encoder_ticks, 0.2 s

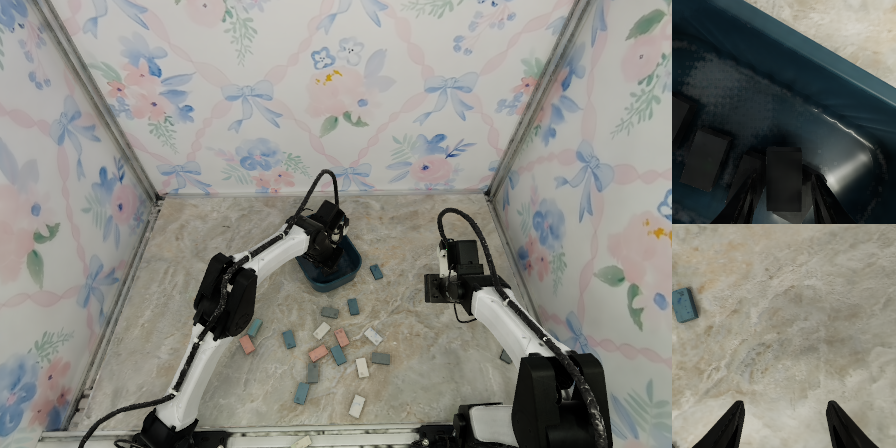R joints 2 78 47 -29 1 2, 327 -297 102, 50 0 -87, -1 -100 0, 60. L joints -34 142 121 -49 0 0, 463 -17 33, 28 -20 -94, -58 -82 0, 37. Camera -113 -22 907, 63 -2 -78, -2 -100 0
2073,2930,2581,1717,2060,2074,60,1656,3661,3428,1493,2042,2051,37

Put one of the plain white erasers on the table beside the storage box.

2085,2912,2561,1727,2055,2064,60,1655,3652,3464,1446,2045,2056,37
